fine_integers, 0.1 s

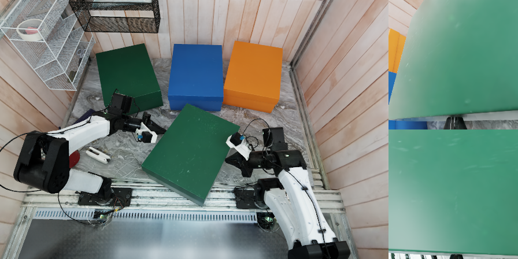R 110 -165 126, 18 78 -60, 88 -41 -26, 0. L 229 85 127, 1 -91 -41, -66 30 -69, 0. Camera -174 -43 860, 49 1 -87, 2 -100 0
11034,-16503,12623,-20418,-11262,-7888,0,22867,8463,12691,8406,-22028,14339,0

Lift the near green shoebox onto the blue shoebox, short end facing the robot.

11507,-15823,12812,-19886,-11587,-8623,0,21351,8424,11931,8191,-21710,14200,0
